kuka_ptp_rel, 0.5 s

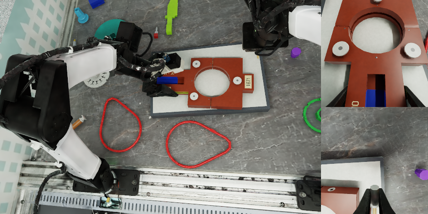R joints 29 110 84 -47 8 26, 387 -121 94, 32 1 -95, 1 -100 -1, 12. L joints -13 106 57 -31 46 75, 298 114 47, -4 -72 -69, -100 4 1, 72. Camera -1 3 712, 31 21 -93, 7 -98 -20

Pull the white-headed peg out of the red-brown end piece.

R: PTP_REL {A1 -4.64, A2 -5.73, A3 -12.62, A4 4.94, A5 -1.76, A6 -3.67}
R: GRIP(0.0)
L: PTP_REL {A1 0.16, A2 0.12, A3 0.10, A4 -0.15, A5 0.11, A6 0.26}
L: GRIP(30.9)
